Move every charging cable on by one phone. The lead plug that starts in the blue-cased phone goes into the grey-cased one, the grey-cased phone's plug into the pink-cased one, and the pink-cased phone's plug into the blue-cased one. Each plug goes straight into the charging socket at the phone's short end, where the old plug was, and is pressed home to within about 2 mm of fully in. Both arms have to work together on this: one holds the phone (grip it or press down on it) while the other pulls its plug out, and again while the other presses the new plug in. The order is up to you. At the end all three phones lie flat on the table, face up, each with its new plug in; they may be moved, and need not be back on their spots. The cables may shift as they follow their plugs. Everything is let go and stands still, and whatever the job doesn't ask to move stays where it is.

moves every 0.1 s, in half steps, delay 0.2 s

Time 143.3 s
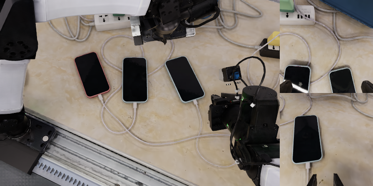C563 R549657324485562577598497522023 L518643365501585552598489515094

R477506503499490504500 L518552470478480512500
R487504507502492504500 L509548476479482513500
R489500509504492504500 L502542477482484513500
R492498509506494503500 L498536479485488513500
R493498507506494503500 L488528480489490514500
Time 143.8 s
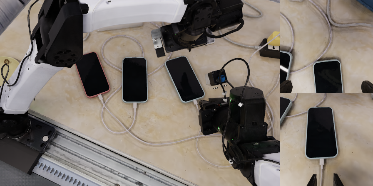C563 R544661323478565573596500529023 L528652362497591542596491526094

R496496504504496501500 L487524482489492514500
R496496504 L487520485490492513500
R499496504 L488522486490494513500
R499496504 L487524485492494514500
R500496503 L487526485492494514500
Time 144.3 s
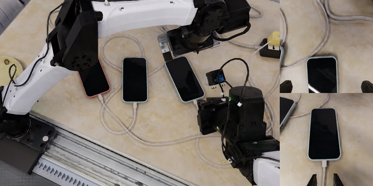C563 R543661323477564573595501530023 L531655361496592538595492530094

L487526485490494516500
L481522485492494514500
L477518486492494514500
L471514487493496516500
L473514488495496514500
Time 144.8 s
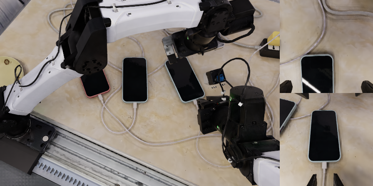C563 R543660324476563573595500531023 L533657360495593536595493532094

L474514489495498514500
L474514489495498514500
L479514491496498513500
L484510493497498509500
L490502496
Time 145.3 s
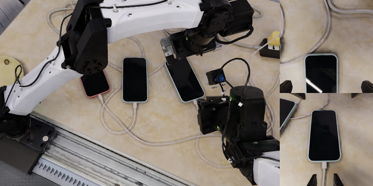C563 R543660324476563573595500531023 L532658360492594534594496533094

L496496499
L497496500
L499496499
L500496500
L500496500
L499496501
L500496500
L500496500
L501494501
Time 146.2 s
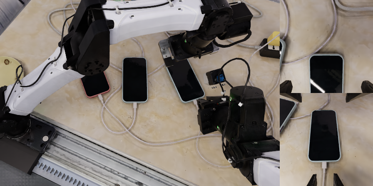C563 R543660324476563573595500531023 L530659359488594533594500533094

L501492501
R495502511 L503504500
R489504520503500503500 L503514500
R488524524506500503500 L504534501501500499500
R489530526510502504500 L510536501
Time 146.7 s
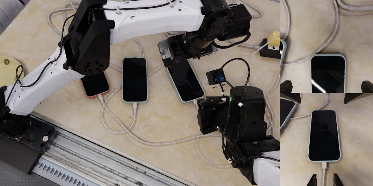C563 R543661324476564573595500531023 L529661359487594533594502533094

R491524521510502504500 L517524502503498491500
R491516519513502504500 L518520504503498491500
R491506524516502504500 L520518505503498491500
R492510520514502502500 L514524505503500494500
R493510516511502503500 L509528503
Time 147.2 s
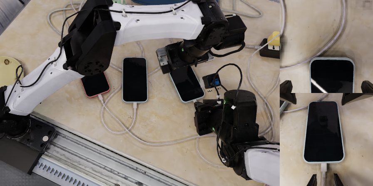C563 R542669326475563574595501531023 L529668358486594532594503534094

R493504516513502504500 L509528503
R493498516510502504500 L510518504
R492500514509502503500 L511516505
R492502514509502503500 L509520503
R492510514506500503500 L506524503501498499500
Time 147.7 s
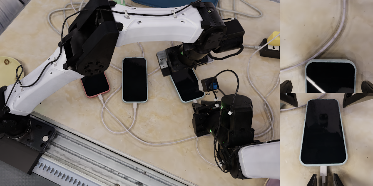C563 R542672327475561576595501530023 L529671358486594532594502534094

R493510510 L507522504
R493500510 L507518504
R496494510506502503500 L506518503
R496496507 L506518503
R496500504 L504518501
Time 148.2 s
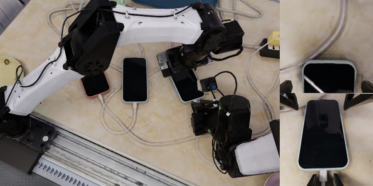C563 R542673328475559577595501530023 L529672358487594533594501534094

R497504503 L504516501
R497504500 L503516503
L501516501
L501514501
L501506501
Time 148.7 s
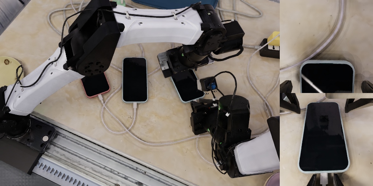C563 R541673328474558578595502530023 L530673358487594533594501535094

L501498501
L503494503
L503494503
L501494501
L501494501
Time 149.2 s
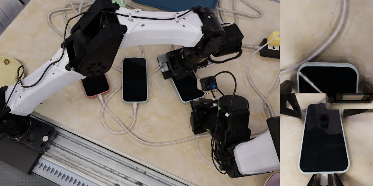C563 R541673329475557578595502530023 L530675358486594533594502535094

L501494501
L501494501
L501494501
L500496500
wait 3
R499502499 L499498501499500501472
R497502497 L497498500499500501472
L497498500499500501485
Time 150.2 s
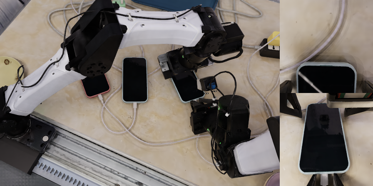C563 R541673329475558578595502530023 L530674358487594533594501535081

L497500500499500501492
L497500500499500501492
L497500500499502501492
hold
hold
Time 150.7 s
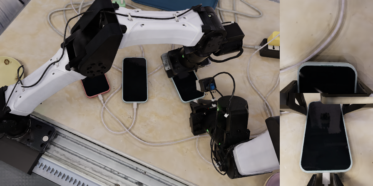C563 R541674328475558577595501530023 L530674358486594533594501535075

R500498503
R503496503
R503496503
R501496501
R500496503
R500496503
R503496503
R503496503
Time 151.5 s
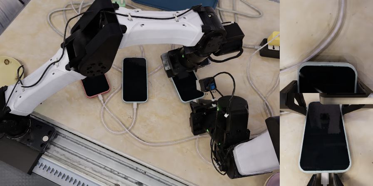C563 R541674328475558577595502530023 L530674358486594533594502534075

R500496503
R500496503
R500496503
R500496503
R500496503
R500496503
R500498503
R500496503501502499500
R497496503
R497496503
hold
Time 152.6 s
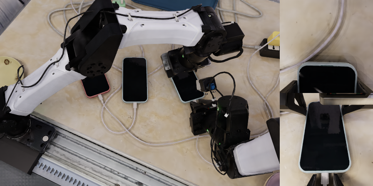C563 R541673328475558578595501530023 L530674358487594532594502534075

hold
hold
hold
hold
R500500500500502500478
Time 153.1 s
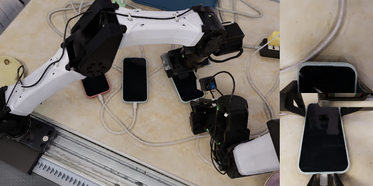C563 R541673328476558578596501529023 L530674358487594532594502534075

R500500500500502500478
R501500501500502500493
R503500500500502500493
R503500500500502500493
R501506496497502500493 L496514507
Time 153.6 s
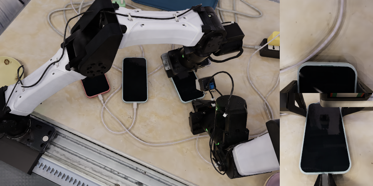C563 R540673328476558578596501529009 L530674358487594532594502534075

R500512492494502500493 L493526516500496500490
R501514484493502499493 L492526523
R505516477492502500493 L489524531
R506518470490500499493 L490524534
R509520464490500499493 L488524538500494500490
R510520460490500499493 L488524538503494500490
R510520457492500500493 L488526538504494501490
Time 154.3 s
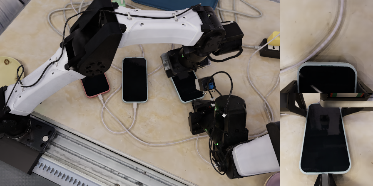C563 R540673328476558578596501529009 L530674358488594531594502533075

R506510464494498500493 L491514524506494503490
R504500470499498501493 L495502511507496504490
R504502476 L493502516509496503490
R504504482 L491502521510496504490
R503504489 L489502529510494504490
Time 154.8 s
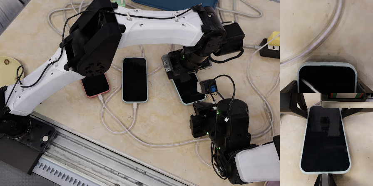C563 R541672325477558578596500528009 L531674355489595529595501532075

R501504490 L488502530510494504490
R501502490 L488502530510494504490
R501502490 L488502530510494504490
R501504490 L489502529510494504490
R503504491 L489502531510494504490
R501502493 L489502531510496504490
R501504493 L491504533509496503490
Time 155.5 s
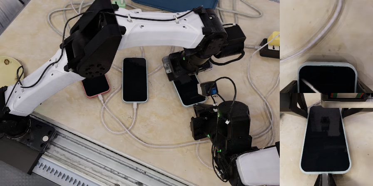C563 R541671324476557578596501529009 L531674354489595529595502532075

R501506493 L491504533509496503490
R501506493 L491504533509496503490
R501506496 L491504533509496503490
R500506494 L491504533510496504490
R501506493 L491504533510496504490
R503506494 L491504533509496503490
R501506496 L492504531509496503490
R500506494 L492506531509496503490
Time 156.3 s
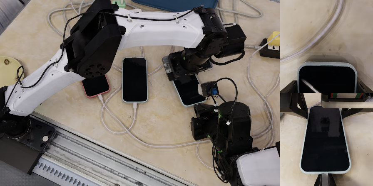C563 R541671324476557579596501529009 L531674354488595528595502532075

R501520493493500499493 L491522536509496503490
R503534489487500496493 L490538540509496503490
R504536484487500496493 L486538553509494503490
R504534479486500498493 L480534564509494503490
R506532473486500498493 L480532564509492503490
R506532467486500498493 L480532564509492503490
R502516480491500497493 L491532527
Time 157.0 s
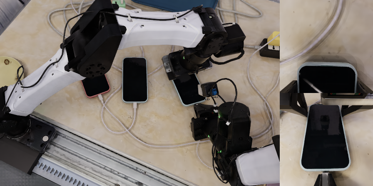C563 R542673323476558578596501528009 L530674358488594530594501534075

R501512484493500499493 L507532490496506502490
R500496497499498499493 L520514456496510502490
R496480510506498500493 L525498439494512500490
R496482513 L524500440494512500490
R496490510 L521500446493512502490
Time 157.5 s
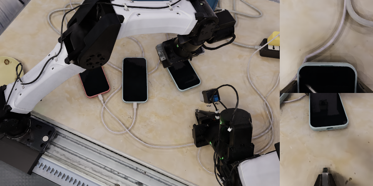C563 R542673320477559578596501528009 L527674368485593534592500540075

R496500507 L520504444490510499490
R497500506 L520506444487510499490
R496500507 L521506446489510497490
R496500507 L521506446489510497490
R496500507 L519506451489508497490
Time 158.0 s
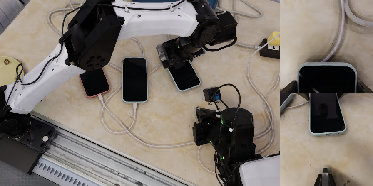C563 R542672321476557579596501528009 L527674367484592537592501538075

R496498507 L512506467489504497490
R496498507 L505504486491500497490
R497500503 L500502500494498497490
L500500506
L500500506
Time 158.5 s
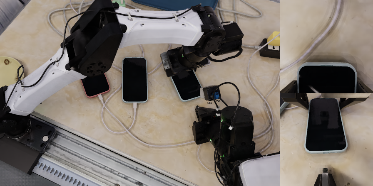C563 R542671322476557578596501528009 L530674359486593534594502534075

L500500506
L500500506
L499500504
L499500504
L499500504
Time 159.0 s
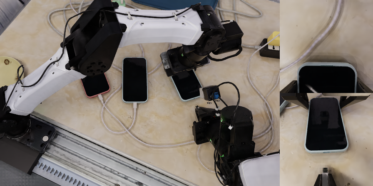C563 R542672322476558578596501528009 L530674359486594532594502534075

L499500504
L499502504
L499502504
L499502504
L499502504
R513496507 L500494503501500501520
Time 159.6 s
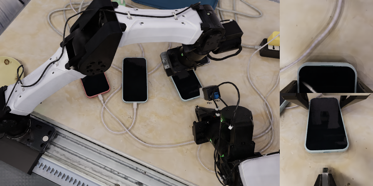C563 R542672322476558578596501529009 L530674359487594532594502534075

R523490514 L499490501501500501520
R540488519 L501468499501500501514
R546488519 L505452489
R541490515 L509442481
R521498507500494500493 L505446480
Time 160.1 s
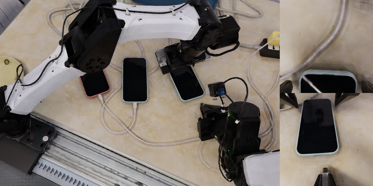C563 R548671325478558579597501526009 L529672362487594532593501537093

R503504500500492500493 L500454480502506504500
R496508496499494501493 L498460479502506504500
R499508499 L500462480500506503500
R503502503 L504458482
R504502504 L508454483
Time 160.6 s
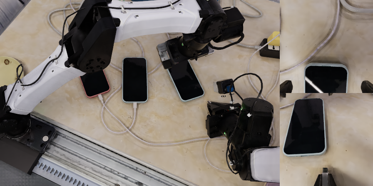C563 R551672325476559577596502528009 L529667362486594532593501537093

R504498504 L507456484503504500500
R504496504 L505460483
R503494506506500500515 L501472482
R504494504506500500515 L501482482503506503500
R503496503506500500512 L501486482502506504500
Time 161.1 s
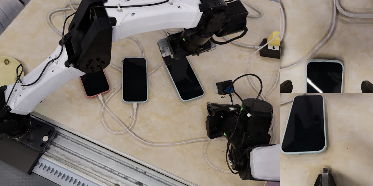C563 R551673325476559577596502528010 L530662362488594532593499537093

R503494503 L501486482501506501500
L502484483
L502484483
R500504494 L508478486
R501506493 L505478489
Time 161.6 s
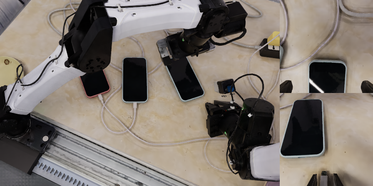C563 R551672327476557579596501529022 L529663362486594532593501537093

R500506494 L505478491
R500504497 L503480497
L500486503
L502494504
L502498504
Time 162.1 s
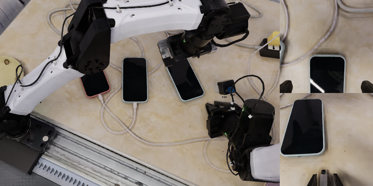C563 R551672326476557579596501528022 L529661360488594532594500535093

hold
L499504501
L499506501
L500506500
L500506500
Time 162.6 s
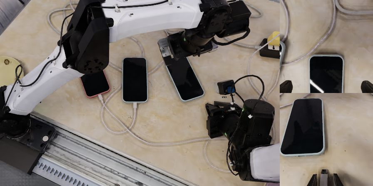C563 R551672326476557578596501528022 L530659360489594533594499535093

L500506500
L500506500
L500506500
R501480496 L480490500
R503460491 L460476501
R493450493 L436470503500498500500
R482456496 L430462510503498494500
R474476495489498500500 L428466517504496490500
R456482500489498500500 L427480519504496490500
R442478506492500500500 L430492519503498491500
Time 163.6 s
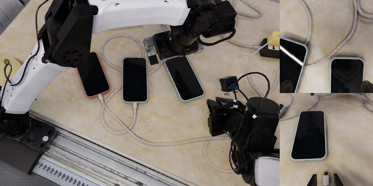C563 R549664325474555579595500531022 L515656359484593532594505535093

R431478506 L428498517503500491500
R432478510497506500500 L430498516503500491500
R434476514501510501500 L428496515503500491500
R437478520503512500500 L430496516503500491500
R434482520501512501500 L427498513503500491500
